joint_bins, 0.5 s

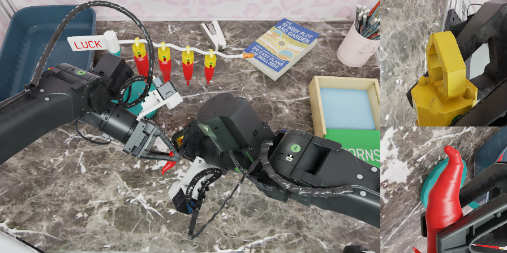R joints 54 79 60 -24 2 -109, 235 19 189, 43 58 -69, 12 72 69, 26. L joints -25 96 68 -58 66 23, 214 37 178, -35 -85 -39, -54 -15 83, 21. Camera -2 3 716, 46 1 -89, 1 -100 0

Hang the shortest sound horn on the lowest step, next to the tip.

129 119 129 113 131 128 107 128 128 128 128 128 128 0
